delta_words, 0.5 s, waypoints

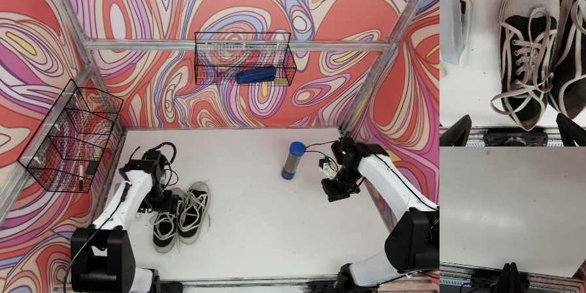R 389 737 399, 0 100 -1, 98 1 18, 0. L -205 758 363, -4 100 1, 100 4 -2, 93. Camera 884, 0 76 65, 100 0 0

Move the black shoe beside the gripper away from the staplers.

R right 0 tipaway 0 L right 9 down 67 near 6 tipnear 1 ccw 1 tipright 2 open 1
